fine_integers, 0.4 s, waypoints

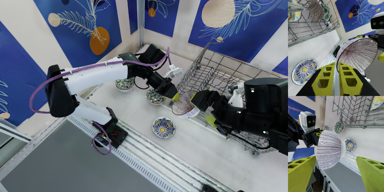R 159 -36 317, 28 68 -68, 12 -73 -67, 91. L 193 59 266, -1 -91 -42, -44 -37 82, 4. Camera -129 6 708, 49 31 -82, 54 -84 0
15886,-3642,31706,-23553,-68,-3900,9103,19259,5869,26627,19572,-4658,2804,406

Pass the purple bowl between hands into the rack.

17119,51,28880,-23253,18,-3678,9190,19259,5869,26627,19572,-4658,2804,0
